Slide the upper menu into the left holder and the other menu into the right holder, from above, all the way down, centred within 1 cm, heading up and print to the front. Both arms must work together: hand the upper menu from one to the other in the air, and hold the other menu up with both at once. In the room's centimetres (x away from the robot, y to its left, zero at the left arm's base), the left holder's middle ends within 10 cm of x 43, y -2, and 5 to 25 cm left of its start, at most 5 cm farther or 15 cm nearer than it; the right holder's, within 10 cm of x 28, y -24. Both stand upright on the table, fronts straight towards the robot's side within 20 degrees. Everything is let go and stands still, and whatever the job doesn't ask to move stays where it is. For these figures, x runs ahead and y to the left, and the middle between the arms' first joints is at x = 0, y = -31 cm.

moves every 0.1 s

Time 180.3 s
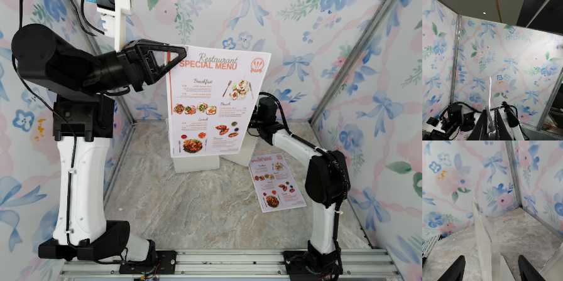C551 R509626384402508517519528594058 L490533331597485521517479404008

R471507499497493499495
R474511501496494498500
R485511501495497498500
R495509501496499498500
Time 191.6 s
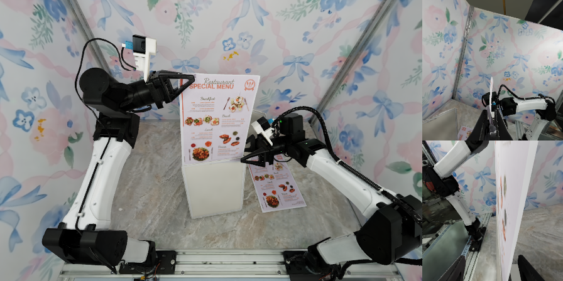C551 R524616330403509479483531594059 L491555346596483524518471406008

L497510495
L496506493
L497501493
L496501493501499498492
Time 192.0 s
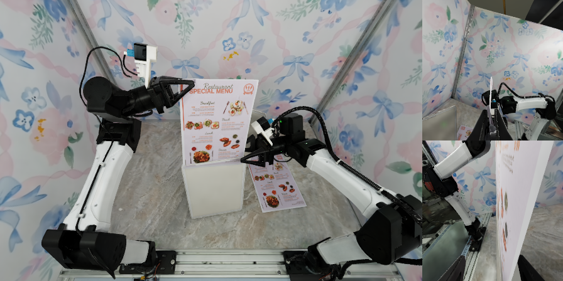C551 R524616330403509479483531594059 L491558345595482524518470406008

L496503494
L495506494
L495505495
L497503496
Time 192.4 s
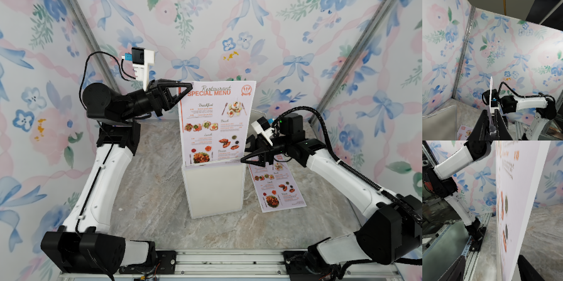C551 R524616330403509479483531594059 L489560345595481525518470406008

L499501495
L500500495
L500501496
L499501496
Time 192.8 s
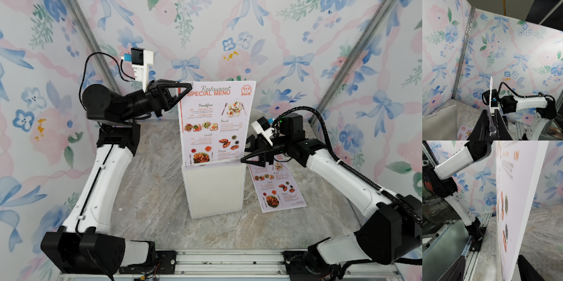C551 R524616330403509479483531594059 L489560344595480525518470406008

L500501497
L500500498
hold
hold
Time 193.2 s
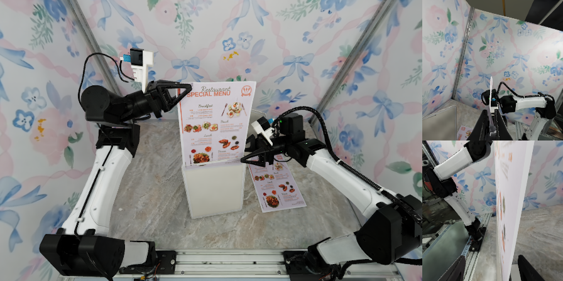C551 R524615330403509479483531594059 L489560344595480524518471406008

hold
R500504504 L497508498499499498509
R500507507 L494514496499498496500
R500511509 L492519494499497495500
R500511509 L491517493501496494500
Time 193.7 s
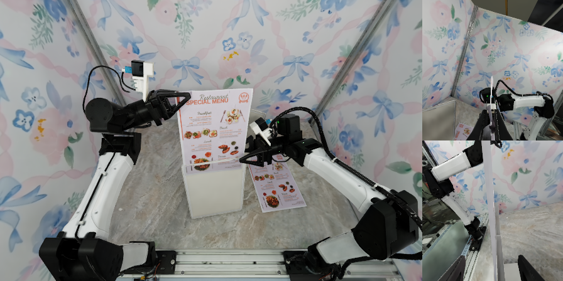C551 R523618331403509479483533593059 L488566343594479526518467408009

R501511505 L491518490503496494500
R502512500 L492520488504497494500
R502515496 L494524487504497495500
R502518495501499500500 L496526486505498496500
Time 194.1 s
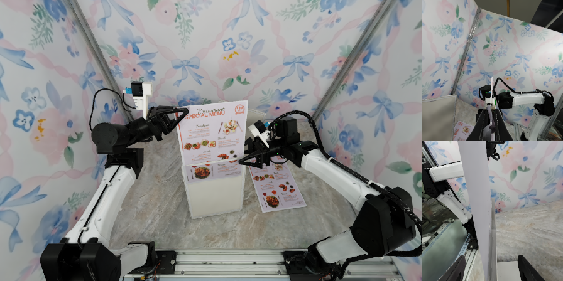C551 R523623332403509479483533593059 L486577339592475529519464409009

R502515494 L498529485505498497500
R502512494 L500530485505498498500
R502513494 L500521489505498498500
R501507496 L501520489504500503500
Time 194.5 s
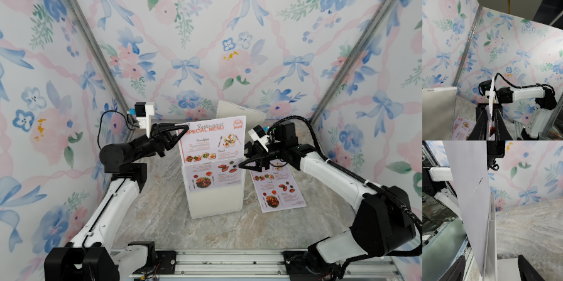C551 R524627331403509478482533593059 L485588335591473531520464409009

R501502497 L503523489503502508500
R501501497 L504530488501505513500
R501501497 L506536489497507517500
R501501497 L506538491495509518500
